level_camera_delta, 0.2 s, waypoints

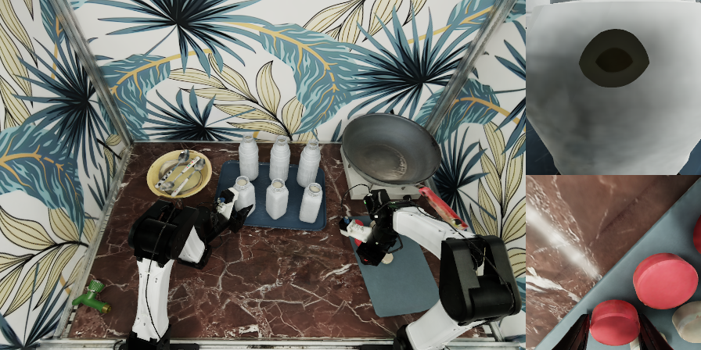R 323 860 364, 0 100 -1, 64 1 77, 44. L -54 827 527, 66 11 74, 75 -1 -66, 48. Camera 884, 1 79 61, 100 -1 0

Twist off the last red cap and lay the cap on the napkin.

R500500500500500500456 L500506503499501502456
